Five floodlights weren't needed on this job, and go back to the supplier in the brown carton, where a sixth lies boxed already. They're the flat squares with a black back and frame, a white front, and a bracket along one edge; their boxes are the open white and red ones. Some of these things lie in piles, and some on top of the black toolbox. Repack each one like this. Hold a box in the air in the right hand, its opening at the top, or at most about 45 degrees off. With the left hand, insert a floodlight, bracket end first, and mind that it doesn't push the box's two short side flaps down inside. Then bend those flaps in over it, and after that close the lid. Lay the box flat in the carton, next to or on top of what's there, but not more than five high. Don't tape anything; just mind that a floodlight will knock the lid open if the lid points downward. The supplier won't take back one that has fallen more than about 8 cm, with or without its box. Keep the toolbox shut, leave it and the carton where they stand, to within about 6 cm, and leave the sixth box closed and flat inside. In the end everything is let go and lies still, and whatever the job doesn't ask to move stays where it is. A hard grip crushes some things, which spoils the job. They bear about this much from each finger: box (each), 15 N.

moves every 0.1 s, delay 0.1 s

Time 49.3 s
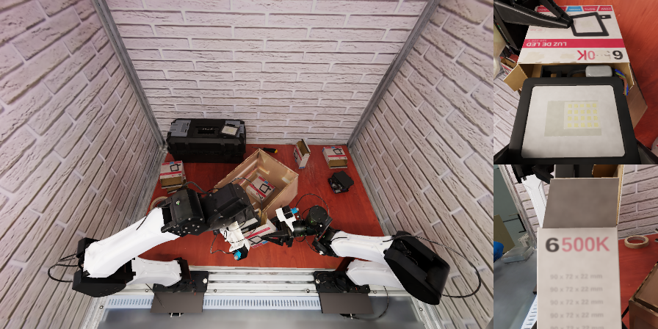C552 R515673315400501490491521597037 L497648321538582542415549480090

L509508501
L513508501
L516510501
L517511501
L519510500500500497490
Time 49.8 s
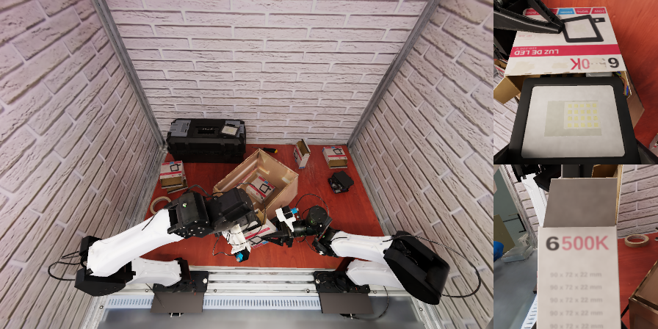C552 R515674315401502490491522597037 L499653321536583542414547480090

R499497500 L518509500500500497490
R500497500 L515505501500500497490
R499498500 L512505501
R500498500 L511506501
L511508500
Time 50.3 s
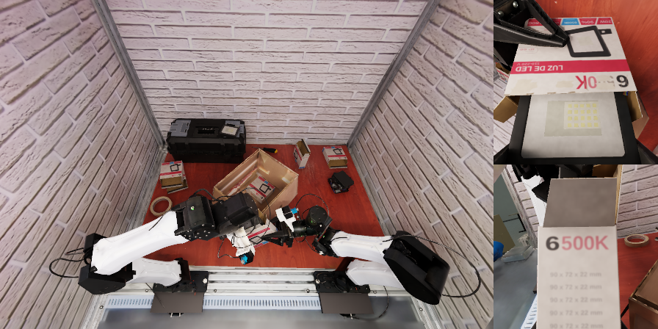C552 R515673315400502490491521597037 L501656320537583542414548480090

L511508499
L511505500
L510502501
L508501502
L507501502
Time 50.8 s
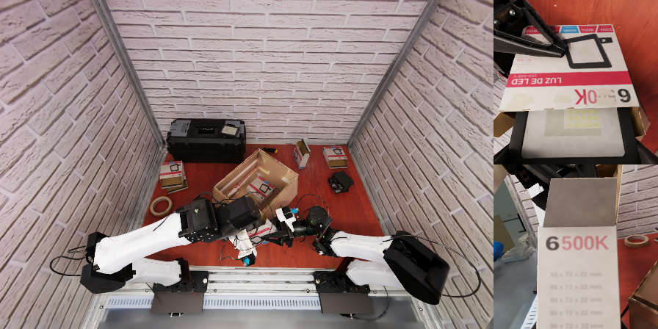C552 R515673315400502490491521597037 L503657320537583542415548480090

L507501501
L507501501
L507501501
L505501501
L504501501
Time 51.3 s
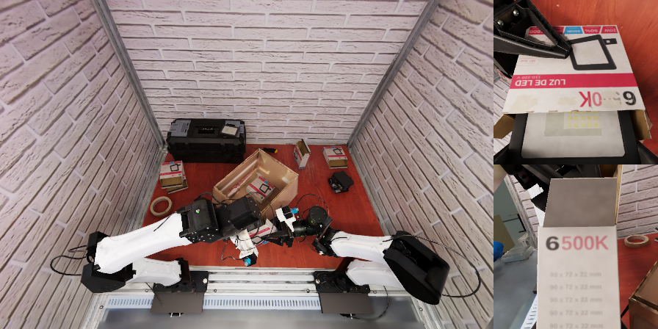C552 R515673315400502490491521597037 L504658320538583542415549480090

hold
hold
hold
hold
hold
L499500500500500500514
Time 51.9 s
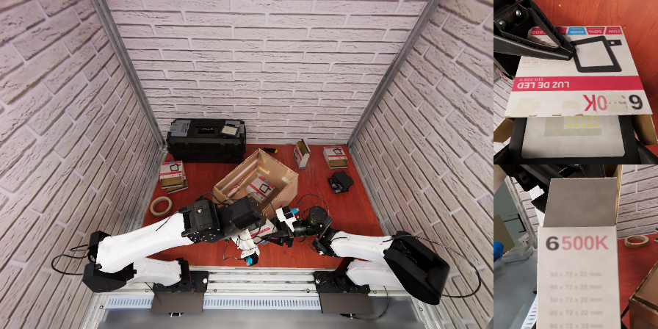C552 R515673315400501490491521597037 L505658320538582542415549480090

hold
hold
hold
R499498500 L498501499
R499498501 L497501499
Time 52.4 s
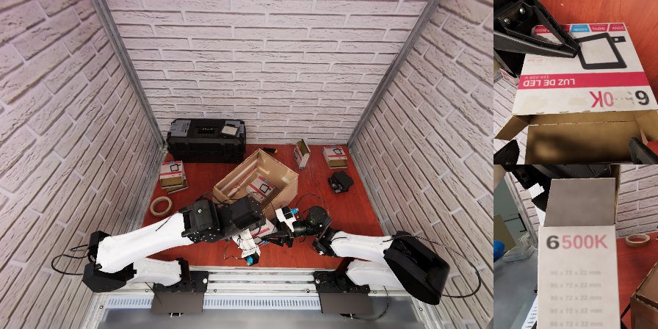C552 R515674315401502490490522597037 L505657320539582543416550480092

R499498501 L497501499
R499498501 L498501499
R499498501 L498501499
R499498501 L497501499
R500498501 L494495498
R500498501 L490488498
R500498501 L487482497502499501500
L486477496505497500500
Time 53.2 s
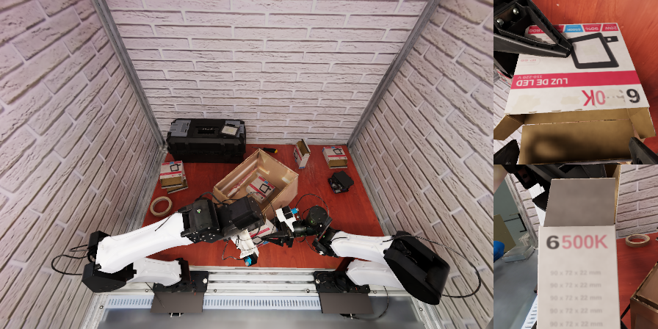C552 R515673315401502490490521597037 L503656320537583542415549480092

L485485496509494501500
L486493496512492503500
L487498499513490503500
L488502502514488504500
L487503504515487504500
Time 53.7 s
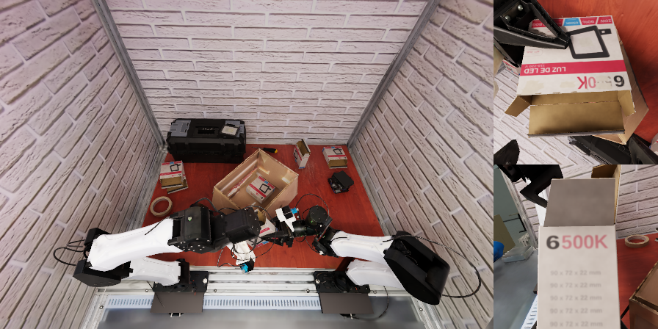C552 R515673315401502490491521597037 L500653316534577554415549483092

L487502504516486503500
L489502505513488503500
L492501507509491502500
L494500507505493501500
L496499506504496501500
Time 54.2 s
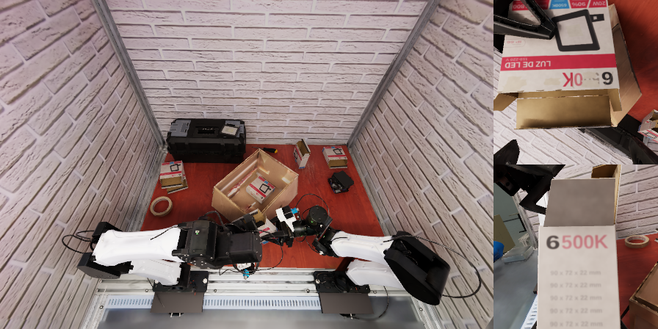C552 R515673315401501490490521597037 L497653316527570566416550481092

L497500504503497502500
L498501503502498502500
L499501502
hold
hold
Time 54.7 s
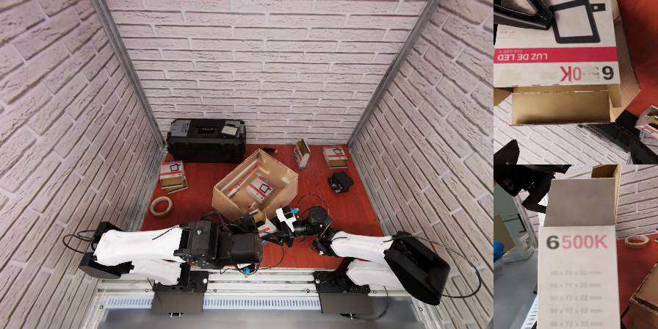C552 R515673315401501490490521597037 L497653317524569568416550479092

hold
hold
hold
L497504500500500499460
L493509501500500499460
L490513501500500498475
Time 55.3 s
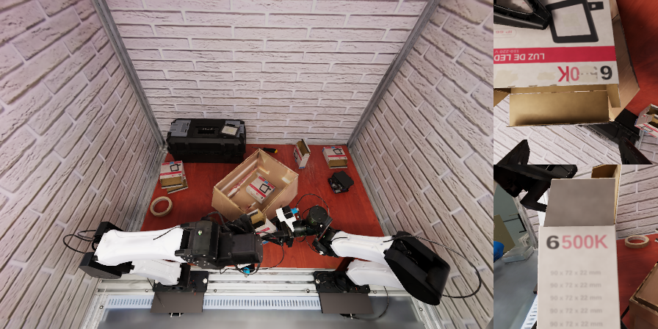C552 R515673315401501490490521597037 L496655317523570568415548480054

L490512501500500495500
L492510501501500494500
L493511502501500494500
L499509501501500495500
L504507500500500496500
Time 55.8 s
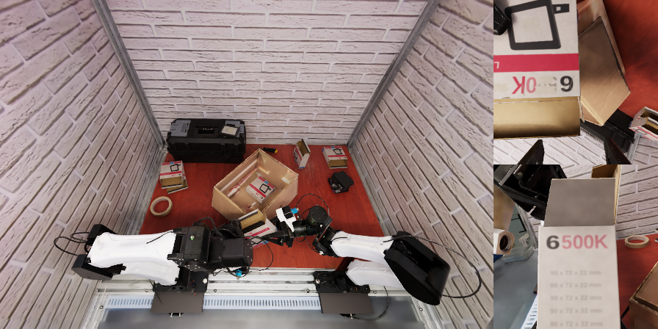C552 R515673315401501490490521597037 L490661317524569568416550480051

L510506500500500496500
L513509500500500496500
L514512499
L515512499
L512507499500500497500
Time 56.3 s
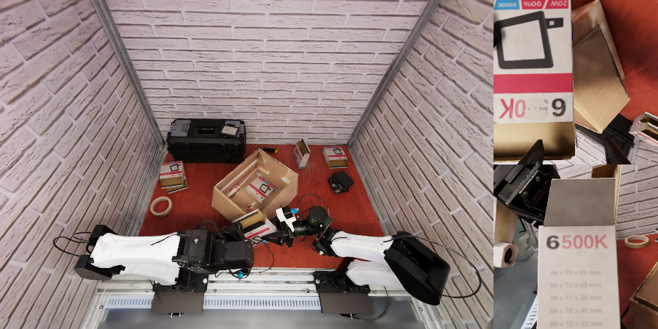C552 R515673315401501490490521597037 L493666317524569568416550479051

L509502499500500496500
L509495501500500496500
L510490503500500497500
L512486504
L514480504500501497500
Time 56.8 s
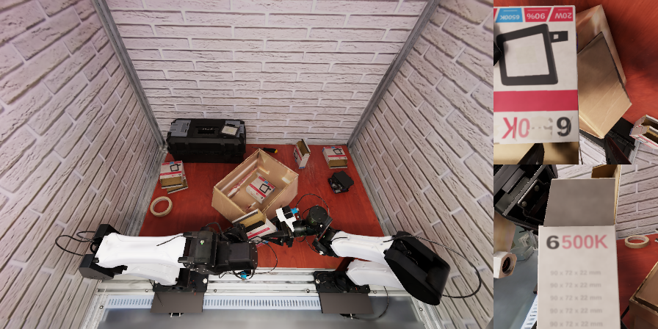C552 R515673315401501490490521597037 L496666317525569568416550479051

L514482504500501497500
L513486504
L512491503
L512492503
L510492502
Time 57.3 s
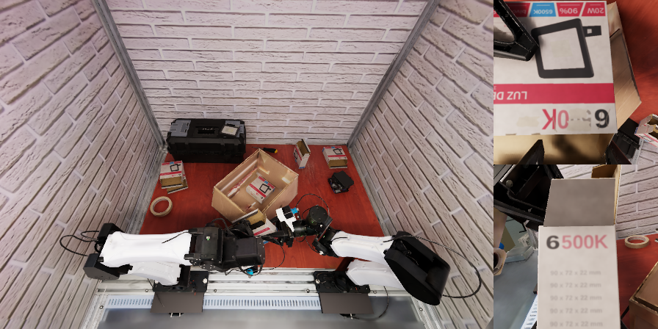C552 R515673315401501490491521597037 L500662318525568569416551480051

L508493501499501497500
L507493501499501497500
L507496500499501497500
L508498500499501497500
L508500500499501497500
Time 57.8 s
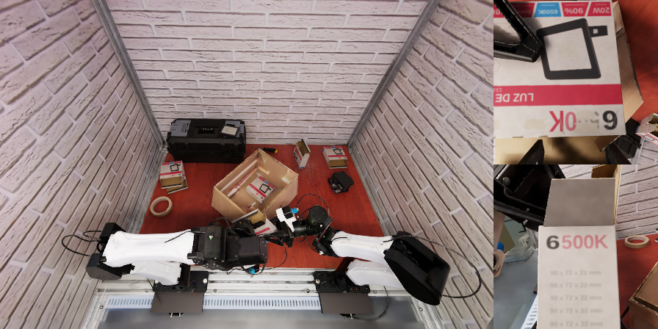C552 R515673315401501490491521597037 L500662318524568569416550480051

L509502500499501497500
L508502500499501497500
L506502500
L505501500
L504501500
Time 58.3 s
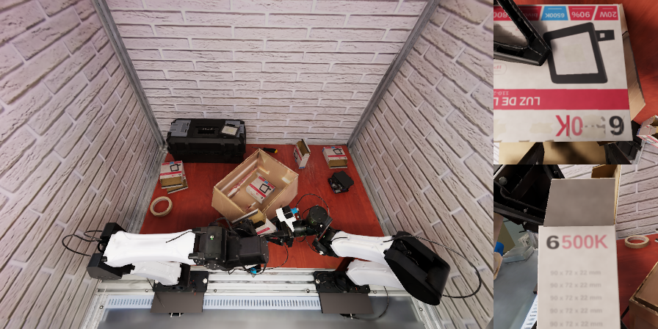C552 R515673315401501490491521597037 L501662318525568569417552480051

L504501500
L504501500
L503501499
L502502499
L501501499
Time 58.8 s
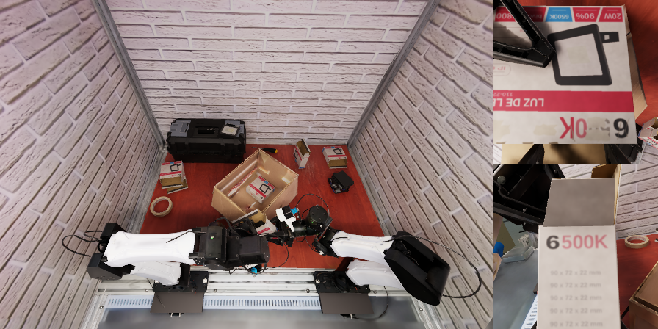C552 R515673315401501490491521597037 L502662318526568569418553480051

hold
hold
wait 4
L494487501
L488474503
L499466506
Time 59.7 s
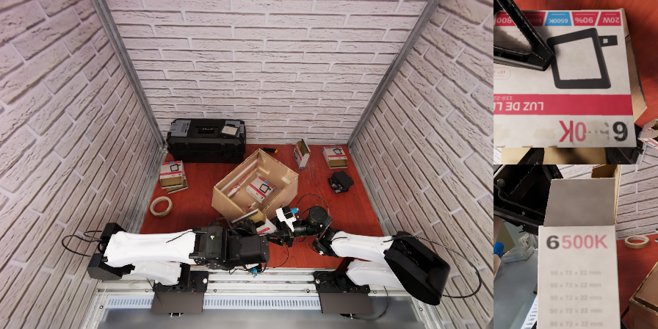C552 R515673315401501490491521597037 L502661319526568568417552480051

L512464507
L524470508
L530478508500501504500
L521489505500501504500
L511497501
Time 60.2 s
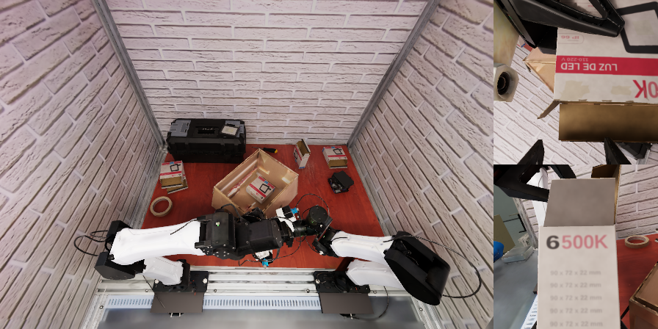C552 R515673315401501490491521597037 L511649322528568568419554479051

L504505498
L506509498
L509514497
L511517497
L509513498
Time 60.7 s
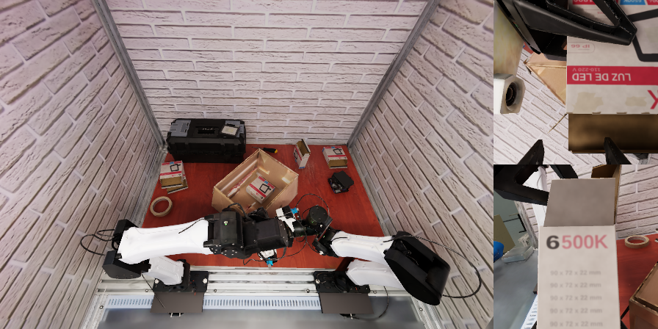C552 R515673315401501490491521597037 L513652322526569568417552479051

L507506498
L500503497
L494503496
L488504496
L484500496
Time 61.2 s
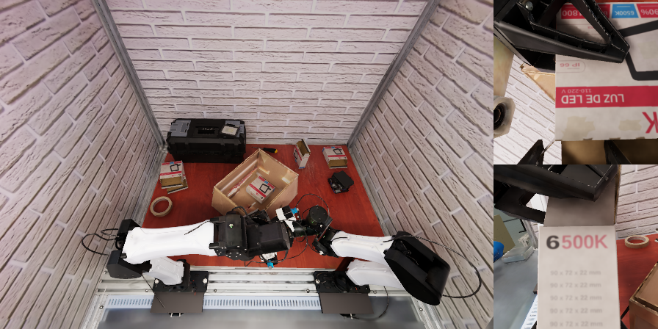C552 R515673315401501490491521597037 L512655322525569568416551480051

L485502496
L488504496
L491506496
L493506497
L495503497
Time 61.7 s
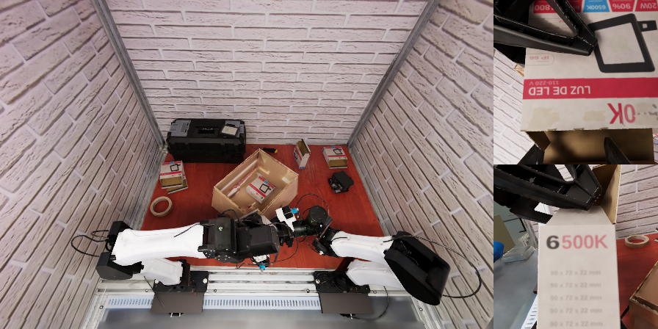C552 R515673315401502490491521597037 L507657321525569568416551480051

L497500498
L499498498
L501500499
L503501499
L504502499
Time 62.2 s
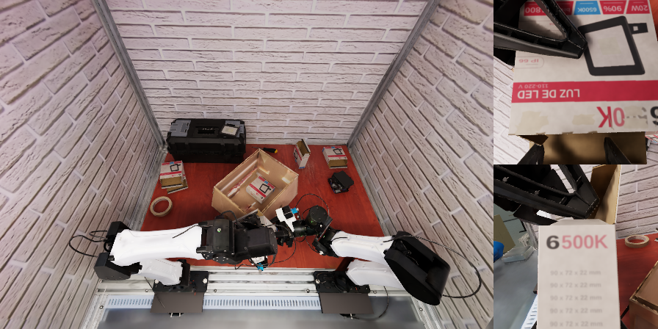C552 R515673315401502490491521597037 L506658320525569568416551480051

L506503499
L505502499
L504502499
L503501499
L502502499
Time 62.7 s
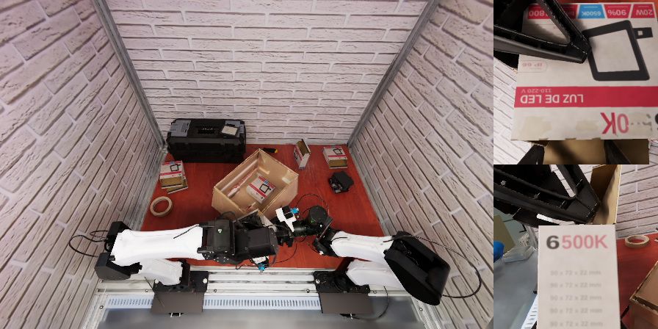C552 R515673315401502490491521597037 L507658320526569568417552480051

L502502499
L502502499
L502501499
hold
hold
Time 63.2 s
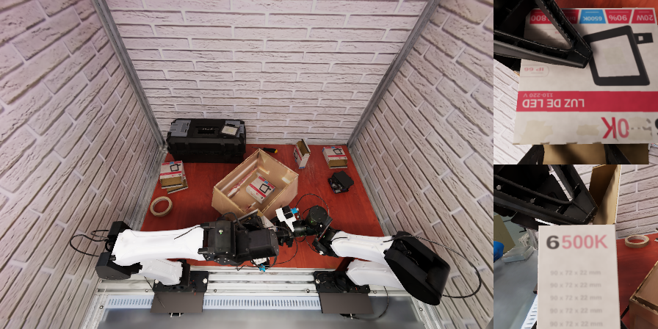C552 R515673315401502490491521597037 L508659320527569568417552479051

hold
hold
hold
L492491498497502499500
L484482496494505498500
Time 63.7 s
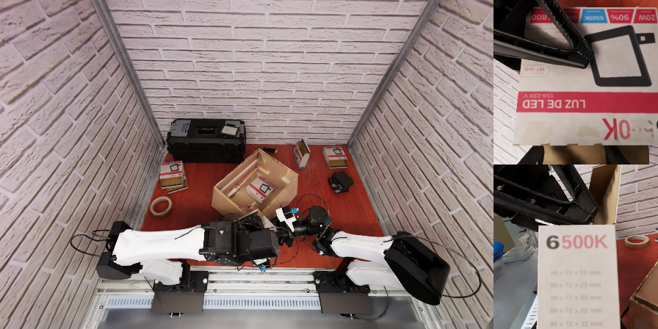C552 R515673315401501490491521597037 L508659320526568568417553479051

L477477497488508497527
L473472498484512496527
L476480504481515496516
L481491506480519497500
L491503512482519498500
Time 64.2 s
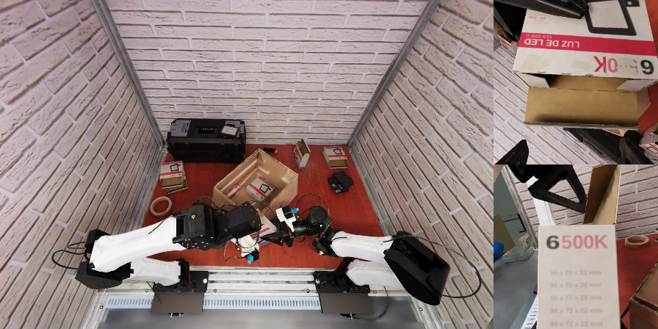C552 R515673315401501490491521597037 L498652325533576556420554473077

L501507517485520497500
L512509512489519496500
L520511508493518495500
L525513500496515495500
L523515497497511495500
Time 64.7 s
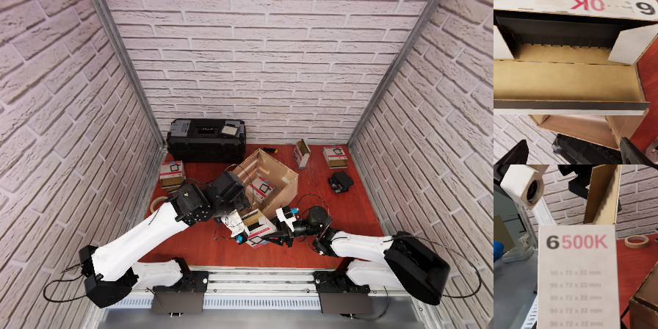C552 R515673315401501490491521597037 L497658333538583540417550475077

L517504488499508496500
L513494479500506496500
L510488475500504496500
L504487477500501496500
L501489479499500497500
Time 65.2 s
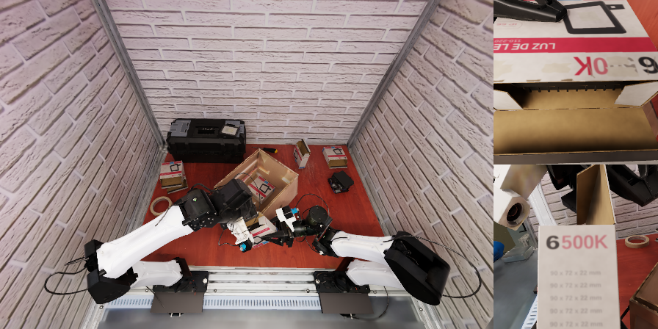C552 R515673315401501490490521597037 L502660327542583537416551480077

L500491480
L500492481
L501493482499499497500
L499493487499499497500
L500497491
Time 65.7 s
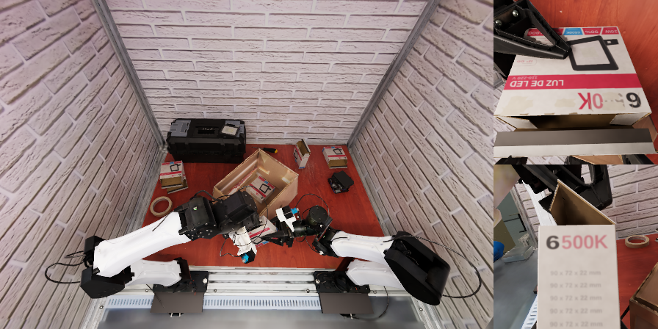C552 R515673315401501490490521597037 L504659320543582538417552481077

L501500492
L502503492
L502502493
L504502495
L505502495
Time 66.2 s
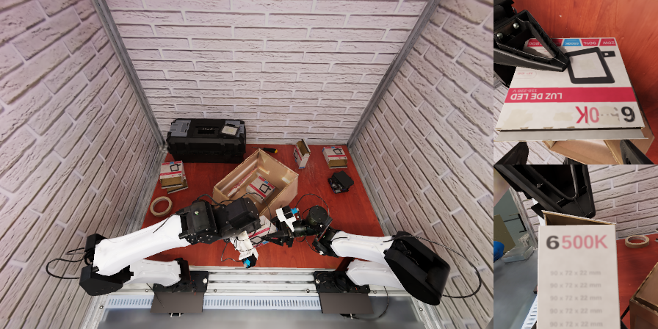C552 R515673315401501490490521597037 L504661318542583538417551480077

L507503495
L506502495
L505501496
L505501496498502498500
L505500495498502498500
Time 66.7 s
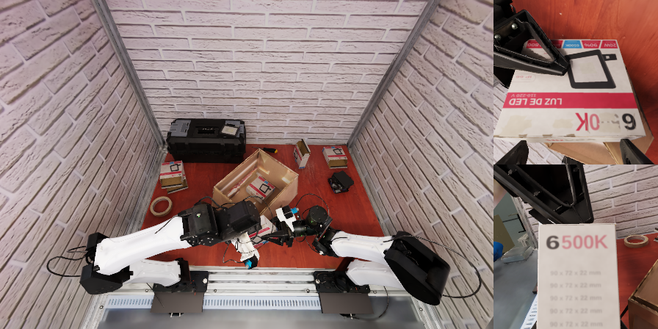C552 R515673315400502491491521597037 L505661318541582540417552479077

L505500495498502498500
L505500495498502498500
L505500495498502498500
L504500495498502498500
L504500496498502498500
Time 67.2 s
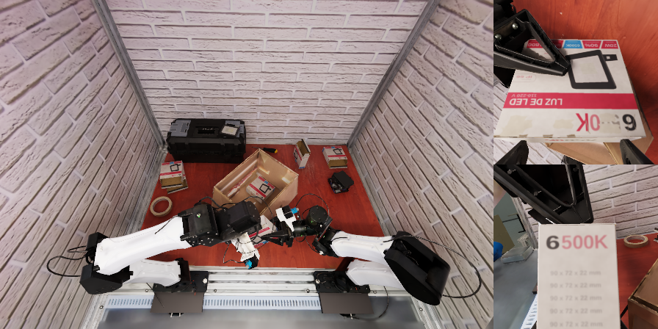C552 R515673315400502490491521597037 L505661318541582540417552479077

L504500496498503499500
L504500496498502499500
L500494497498502499500
L495488498498502499500
R497494499505498502500 L481472505498498497460
R494489499510496503500 L467457514498494495460
R488477496521493506500 L447449530501484493475
R484469493529489507500 L433450538503478492500
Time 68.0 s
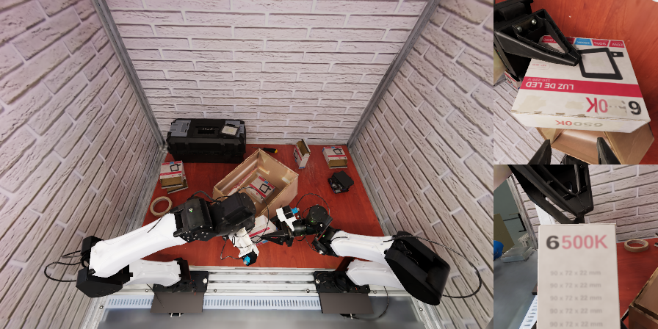C552 R514669315401499489488512599037 L501651322547579539424559472037

R483467488534486508500 L424475541504475492500
R484470486535486508500 L423497541504474492500
R485475489536487507500 L428522539504475493500
R486479493536489506500 L438532539506478492500
R483482509536494503500 L446536540509480491500
